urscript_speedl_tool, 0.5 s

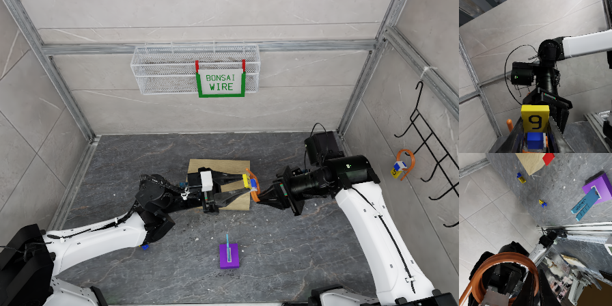R 72 567 340, -82 57 9, 43 70 -57, 8. L 24 491 332, 95 -31 5, 16 33 -93, 27. Camera 885, -1 76 65, 100 1 0

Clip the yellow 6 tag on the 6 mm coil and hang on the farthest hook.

speedl(in_tool([0.000, 0.000, 0.000, 0.00, 0.00, 0.00]), a=5) # right
rq_move(255) # right
speedl(in_tool([-0.008, 0.001, 0.001, 0.00, -0.02, -0.01]), a=5) # left
rq_move(254) # left
